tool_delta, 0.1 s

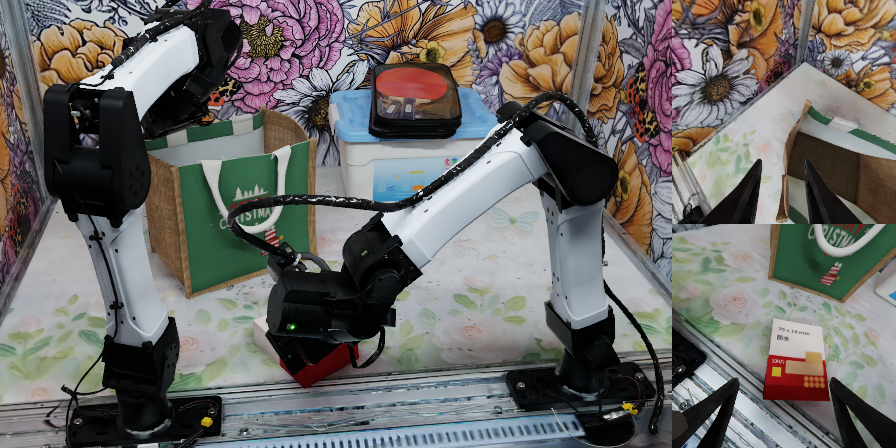R -43 622 785, -39 63 67, 74 -22 64, 94. L -288 427 1025, -59 66 46, 63 2 78, 44. Camera 717, 0 50 86, 100 0 0

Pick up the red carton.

R499511502494500494501 L500500500500500500501
